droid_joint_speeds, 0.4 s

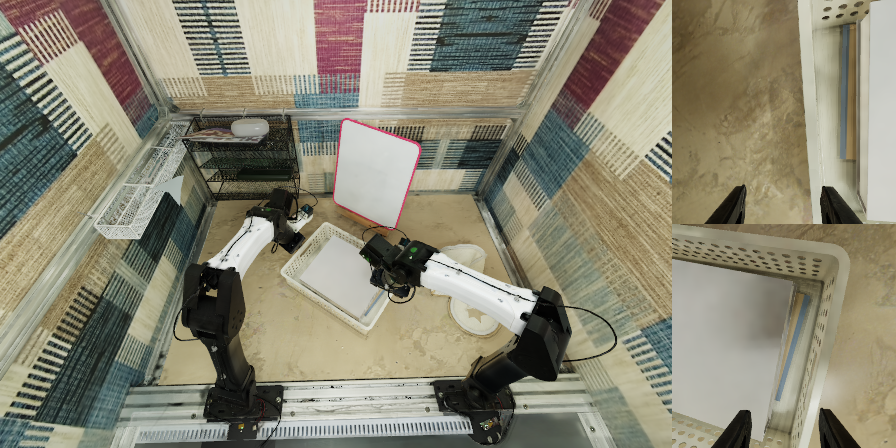R joints 47 90 77 -62 16 71, 262 -90 146, 35 -1 -94, -41 -90 -15, 45. L joints -14 105 88 -49 2 28, 426 191 129, 37 -14 -92, -64 -75 -15, 47. Camera -111 59 880, 63 -1 -78, -3 -100 -1

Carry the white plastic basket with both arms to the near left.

[-0.05, -0.08, -0.07, 0.01, -0.03, 0.15, 0.51, -0.05, 0.09, 0.12, -0.06, 0.01, -0.20, 0.50]
